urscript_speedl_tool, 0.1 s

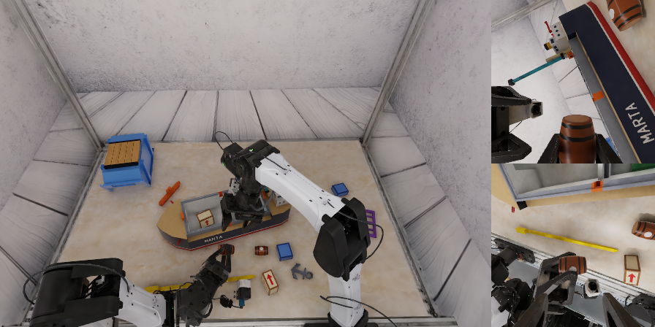R -33 678 370, -31 91 -28, 93 35 10, 56. L -64 745 331, 37 11 92, -40 91 6, 29. Camera 865, 0 75 66, 100 1 0

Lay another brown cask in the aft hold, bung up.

speedl(in_tool([0.000, 0.000, 0.000, 0.00, 0.00, 0.00]), a=5) # right
rq_move(99) # right
speedl(in_tool([-0.003, 0.001, 0.004, 0.00, 0.00, 0.00]), a=5) # left
rq_move(204) # left
